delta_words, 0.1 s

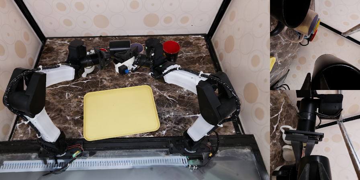R -82 576 516, -92 17 35, -4 -94 35, 15. L -112 637 576, 87 22 44, -1 -89 46, 11. Camera 821, -1 86 51, 100 1 0

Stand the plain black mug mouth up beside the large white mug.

R right 2 down 27 near 10 tipnear 5 ccw 2 tipright 3 open 39 L left 3 up 9 away 1 tipright 1 close 11
